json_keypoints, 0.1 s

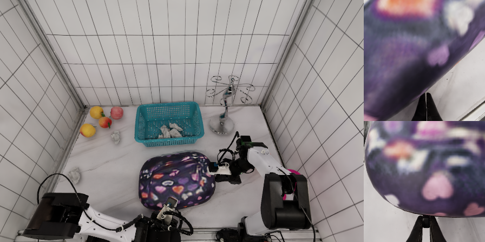R 220 -217 84, -6 57 -82, 100 9 0, 9. L 93 -13 40, 67 -36 -65, -48 -87 -1, 0. Camera -125 -58 887, 64 0 -76, -1 -100 0
{"right": {"points": [227.0, -285.5, 182.6, 205.9, -218.5, 84.2, 234.8, -215.8, 84.1]}, "left": {"points": [13.4, 30.4, 118.6, 88.4, -21.4, 39.9, 98.1, -3.9, 40.1]}}

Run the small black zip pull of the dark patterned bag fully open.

{"right": {"points": [190.6, -289.7, 181.1, 172.2, -222.2, 83.1, 192.1, -220.3, 82.8]}, "left": {"points": [13.5, 30.5, 118.6, 88.6, -21.2, 39.9, 98.3, -3.7, 40.2]}}
